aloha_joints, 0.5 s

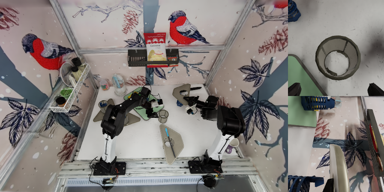R joints -12 111 48 58 -67 -95, 445 -247 161, 60 80 -5, 2 5 100, 5. L joints -29 118 92 -40 40 56, 360 -22 110, -5 -70 -71, -100 6 1, 88. Camera -131 70 880, 65 1 -76, -1 -100 -2
[-0.511, 2.057, 1.606, -0.705, 0.696, 0.971, 1.00, -0.216, 1.929, 0.845, 1.012, -1.161, -1.658, 0.05]

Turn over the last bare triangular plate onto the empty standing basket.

[-0.511, 2.057, 1.606, -0.705, 0.694, 0.971, 1.00, -0.216, 2.235, 0.839, 1.319, -1.153, -1.669, 0.00]
